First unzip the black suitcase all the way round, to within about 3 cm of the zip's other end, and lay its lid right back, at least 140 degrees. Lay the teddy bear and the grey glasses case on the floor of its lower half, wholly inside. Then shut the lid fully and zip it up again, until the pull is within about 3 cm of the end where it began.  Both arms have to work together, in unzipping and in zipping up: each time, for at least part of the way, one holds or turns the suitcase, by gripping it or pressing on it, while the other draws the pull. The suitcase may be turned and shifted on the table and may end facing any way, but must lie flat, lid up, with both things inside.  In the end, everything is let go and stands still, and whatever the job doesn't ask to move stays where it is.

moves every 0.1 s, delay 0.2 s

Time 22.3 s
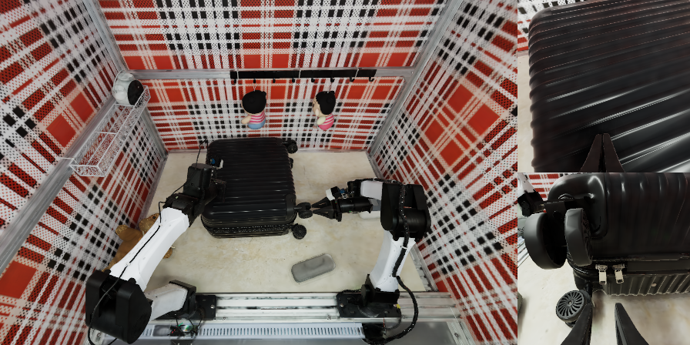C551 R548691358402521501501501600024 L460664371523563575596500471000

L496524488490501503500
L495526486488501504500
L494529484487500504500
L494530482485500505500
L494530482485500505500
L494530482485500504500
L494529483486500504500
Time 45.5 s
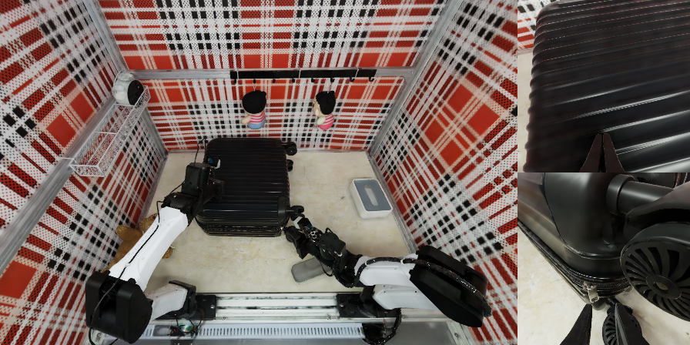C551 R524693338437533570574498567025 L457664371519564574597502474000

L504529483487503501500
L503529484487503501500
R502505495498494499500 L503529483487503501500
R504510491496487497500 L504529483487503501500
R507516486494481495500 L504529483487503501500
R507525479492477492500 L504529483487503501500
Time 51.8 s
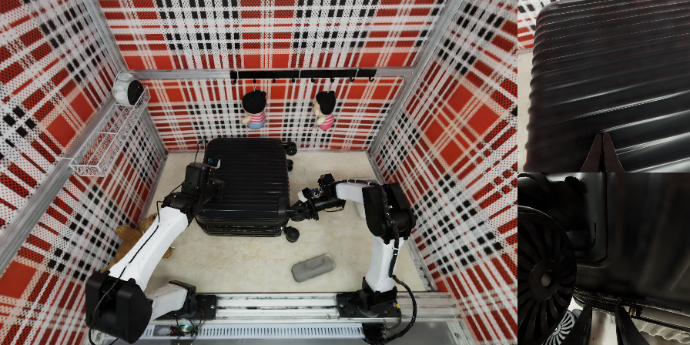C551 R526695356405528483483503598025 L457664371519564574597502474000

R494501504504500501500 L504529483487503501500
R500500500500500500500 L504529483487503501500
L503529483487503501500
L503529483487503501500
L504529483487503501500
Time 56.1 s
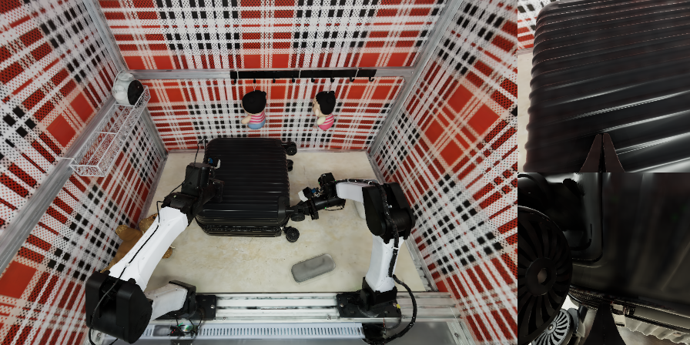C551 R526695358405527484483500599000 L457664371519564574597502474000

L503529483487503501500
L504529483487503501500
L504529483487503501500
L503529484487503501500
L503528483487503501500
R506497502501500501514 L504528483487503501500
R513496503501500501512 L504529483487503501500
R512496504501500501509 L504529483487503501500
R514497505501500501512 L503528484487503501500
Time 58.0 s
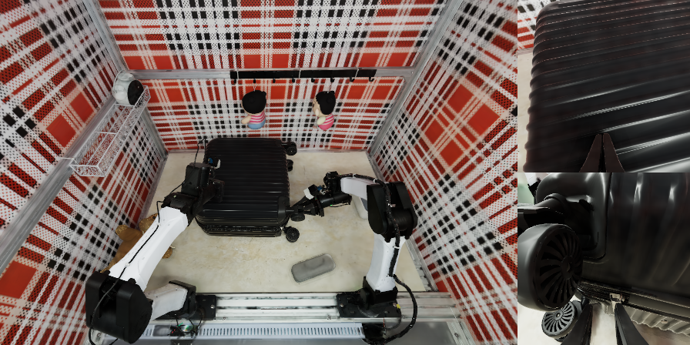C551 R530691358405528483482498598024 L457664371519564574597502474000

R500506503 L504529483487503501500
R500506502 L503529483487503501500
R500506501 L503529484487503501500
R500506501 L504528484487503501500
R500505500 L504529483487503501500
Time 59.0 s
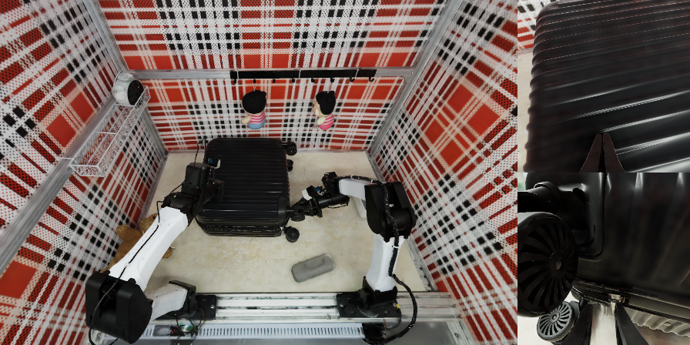C551 R529693358405528484482498598024 L457664371519564574597502474000

L504529484487503501500
L504529484487503501500
R499499498 L504529483487503501500
R497499496 L504529483487503501500
R497499493 L504528484487503501500
R496497493 L503529483487503501500
R495494495503500501500 L503529484487503501500
R495490496505500501500 L504528484487503501500
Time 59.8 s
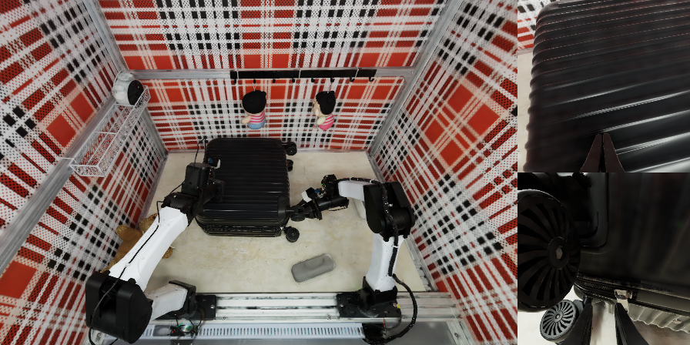C551 R529696356405527483483503598024 L457664371519564574597502474000

R495487495506500501500 L504529483487503501500
R496486497506500501500 L503529483487503501500
R496487496506500501500 L503529483487503501500
R495488496505500501500 L504529483487503501500
R496489496505500501500 L503529484487503501500
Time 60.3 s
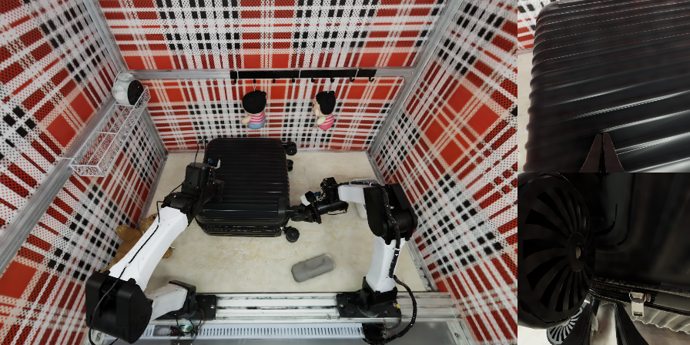C551 R528696354405528483483503599024 L457664371519564574597502474000

R495488496506500501500 L503529484487503501500
R495488496506500501500 L504529483487503501500
R496488496506500501500 L504529483487503501500
R495488497506500501500 L503529484487503501500
R496489496505500501500 L503529484487503501500
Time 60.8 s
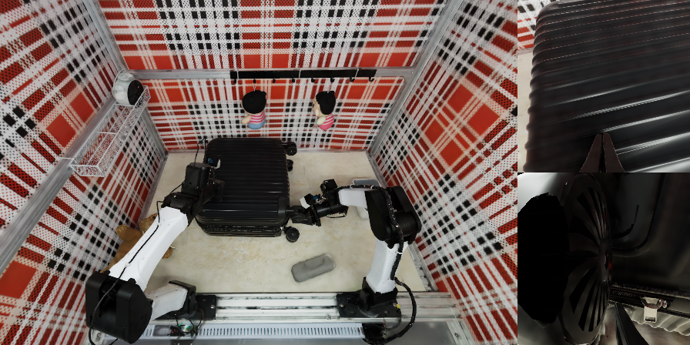C551 R527696350405527483484503599024 L457664371519564574597502474000

R496489497505499501500 L504529483487503501500
R496489497505499501500 L504529483487503501500
R495489496506500501500 L503529484487503501500
R496489495506500501500 L503529484487503501500
R495489494506499501500 L504529483487503501500
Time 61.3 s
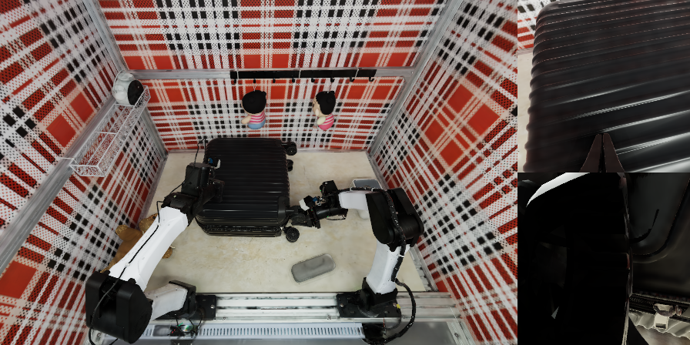C551 R526696348405527484484503599024 L457664371519564574597502474000

R494490496506499500500 L504529483487503501500
R495492497505500500500 L503529484487503501500
R495492494505499500500 L504529483487503501500
R495493493506499500500 L503529483487503501500
R495493494506499499500 L503529483487503501500
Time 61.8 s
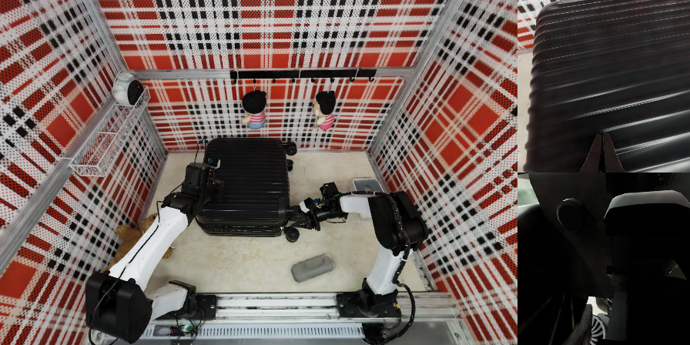C551 R526695346405526484484503599024 L457664371519564574597502474000

R494494495506499499500 L504529484487503501500
R494494498506499499500 L504528484487503501500
R494496500506500498500 L504529483487503501500
R500500500500500500500 L503529483487503501500
L503528484487503501500
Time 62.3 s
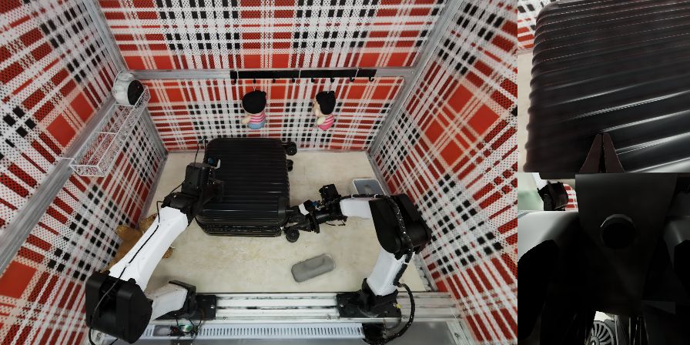C551 R525695344405525483483502599024 L457664371519564574597502474000

L504529483487503501500
L504529483487503501500
L504529483487503501500
R500500502 L504529483487503501500
R500500503 L503529484487503501500
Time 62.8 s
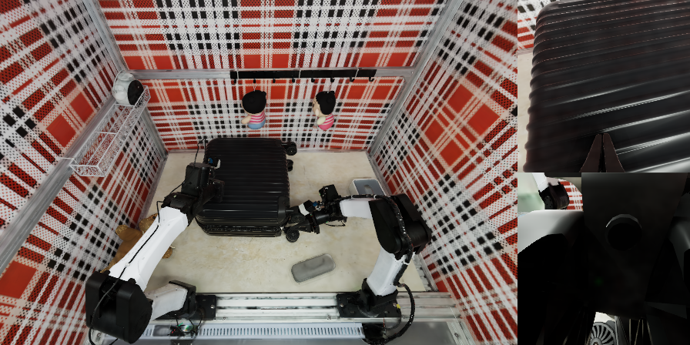C551 R524695343404524483483504598024 L457664371519564574597502474000

R500500503 L504529483487503501500
R501499504505500498500 L504528483487503501500
R502497504508500496500 L503528483487503501500
R502497504507500496500 L503529483487503501500
R501497502505500497500 L503529484487503501500
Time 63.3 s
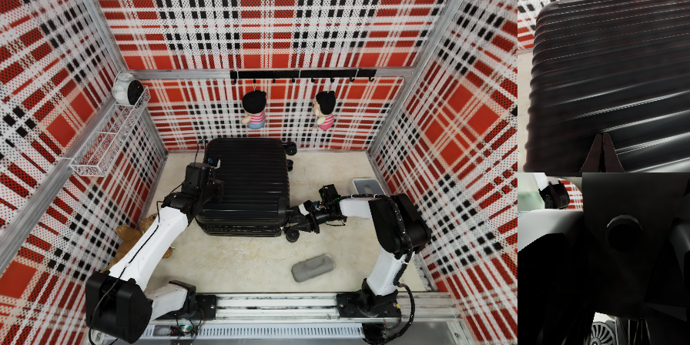C551 R524695343405525483483502598024 L457664371519564574597502474000

R501497501504500498500 L504529483487503501500
R501497501503500498500 L504529483487503501500
R501497501503501498500 L503529483487503501500
R501497501503501499500 L503529484487503501500
R501497501 L504528483487503501500
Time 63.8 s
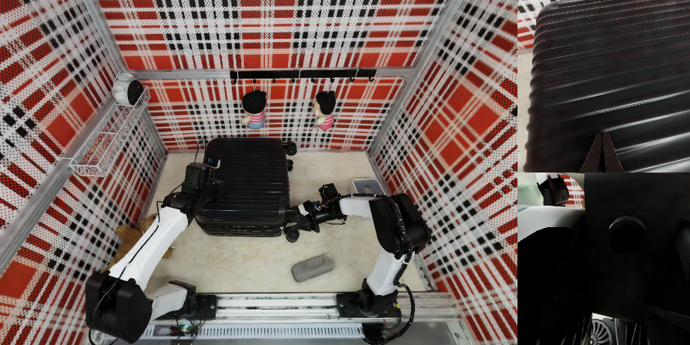C551 R525695344405527483482500598024 L457664371519564574597502474000

R500497500 L504529483487503501500
R500498499 L504529483487503501500
L503529483487503501500
L503529483487503501500
L504529483487503501500
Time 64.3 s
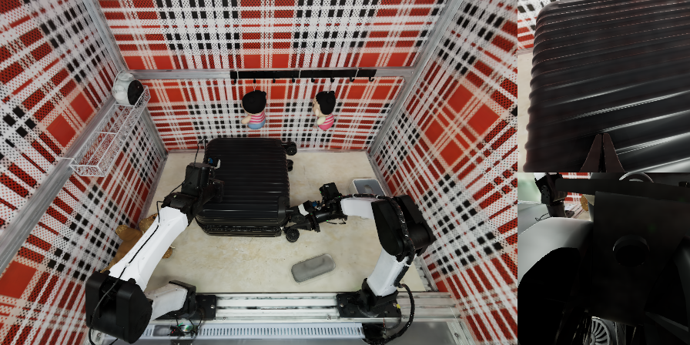C551 R525694344406529484483497598024 L457664371519564574597502474000

L504528483487503501500
L504529483487503501500
R500499500500500500476 L503529483487503501500
R500499500500499500476 L503529483487503501500
R500499500500499500491 L503529484487503501500
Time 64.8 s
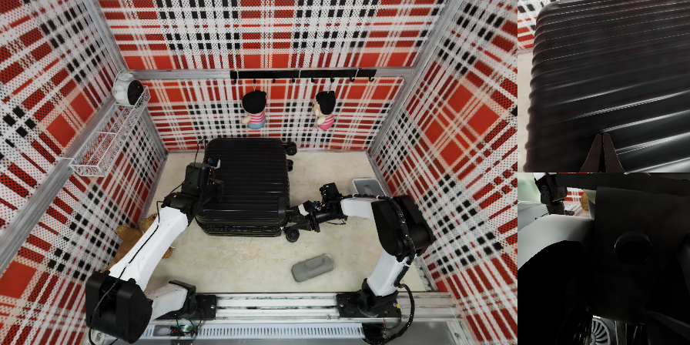C551 R525695344406529484483497598009 L457664371519564574597502474000

L504529484487503501500
L504528483487503501500
R499499501 L504528483487503501500
L503528484487503501500
L503529483487503501500
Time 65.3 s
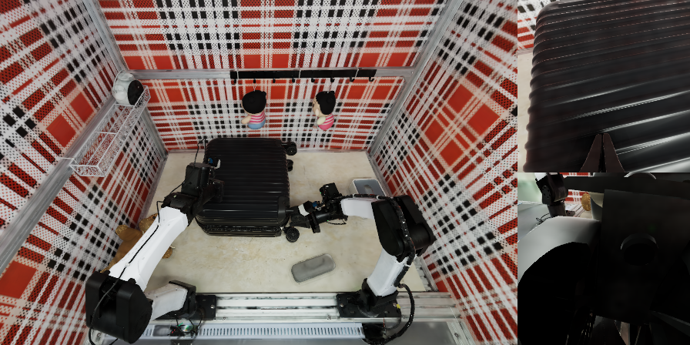C551 R525694344406529484482497598000 L457664371519564574597502474000

L504529483487503501500
L504529483487503501500
L504528484487503501500
L504529484487503501500
L503529483487503501500
L504529483487503501500
R511497496499499500514 L499529482483501502500
R522494491498497500510 L494530481478498504500
R528492496498498500518 L495529481475498504500
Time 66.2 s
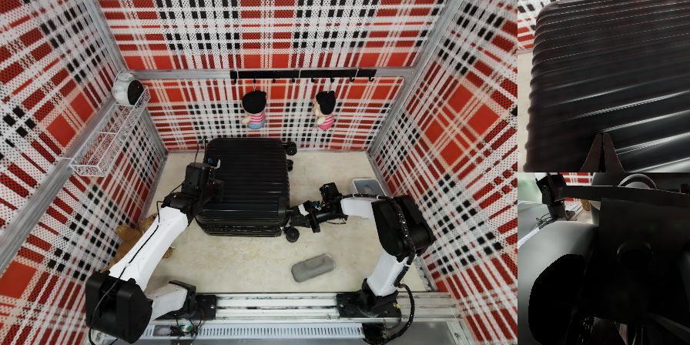C551 R525694344406529483482497598003 L457664371519564574597502474000

R530494499497500500509 L496529480474499505500
R523500498496504500509 L496529479475499505500
R516504498496506499500 L496528479475499505500
R508507495496510498500 L496528478475499505500
R504507494498513497500 L496528478474499505500
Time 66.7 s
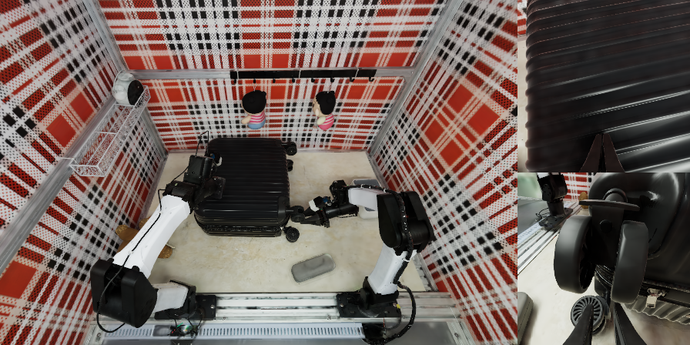C551 R535692347405530487485494599023 L457664372516575564597502474000

R501504493500515496500 L496529477473499505500
R499503497501517496500 L496529476473499505500
R498504498499519496500 L496530476473499505500
R497505497498521496500 L496530475473499505500
R495502497497524496500 L496531475472499505500
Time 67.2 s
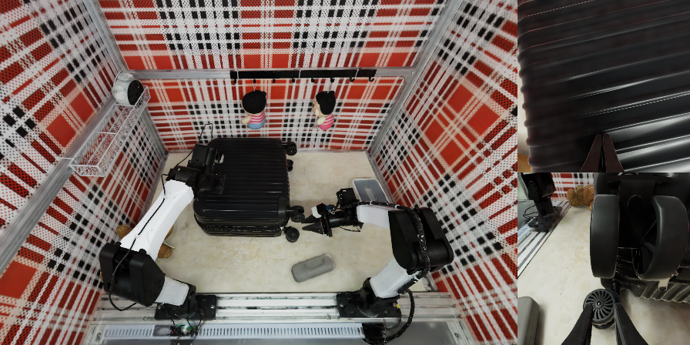C551 R536695341406533502501498600023 L457664372512585552597502474000

R495499498497527497500 L495531474471499506500
R496497502498526497500 L495531474473499505500
R498496506499525498500 L495532474474499505500
R499496508499524498500 L496532474476499504500
R500498504498523499500 L496532474475499504500
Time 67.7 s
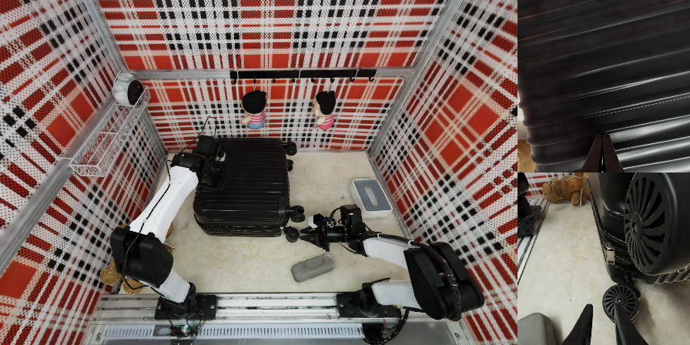C551 R534696334410538521524503597023 L458664372509591540596502474000

R499498501499525498500 L495532474477499504500
R499498500499528497500 L495532474479499504500
R499494502501531498500 L496532474481499503500
R501491507502533499500 L495532474481499503500
R503490512503534502500 L495532474481499503500
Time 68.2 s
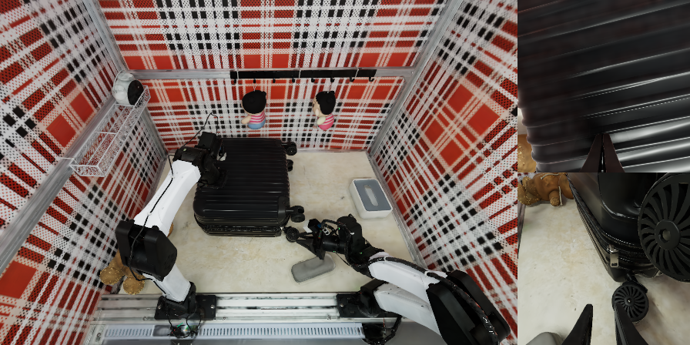C551 R529695329418542538543502590023 L458665372508593536596502474000

R505489514504535504500 L496532474481499503500
R506487516506535508500 L496532474481499503500
R505479518509534513500 L495532474481499503500
R503477520511531515500 L495532474481499503500
R501477519512528517500 L495532474481499503500
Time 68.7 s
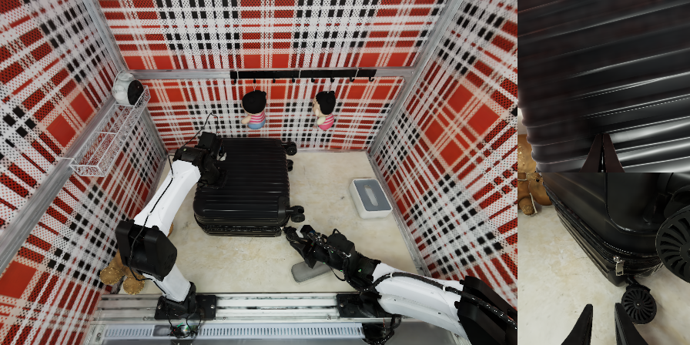C551 R525693327431541559565499576023 L458665372508593536596502474000

R498481519511521515500 L496532474481499503500
R496483518509515514500 L496532474481499503500
R498480516508511514500 L495532474481499503500
R497481513506508512500 L495532474481499503500
R498482512505506510500 L496532474481499503500
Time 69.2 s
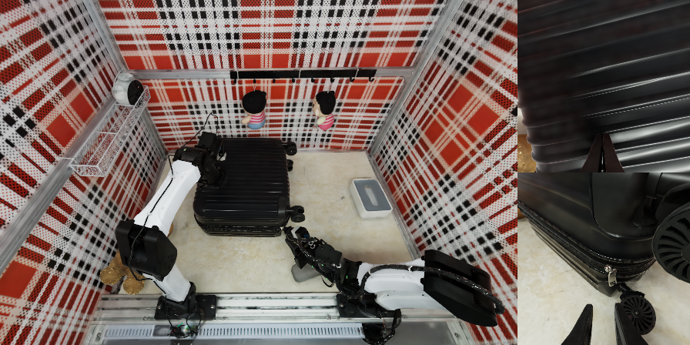C551 R522695331441535573577496564023 L458665372508593536596502474000

R498486511504506508500 L495532474481499503500
R498487512503505507500 L495532474481499503500
R498489511503505507500 L496532474481499503500
R498489511503505506500 L495532474481499503500
R498490510503504506500 L495532474481499503500
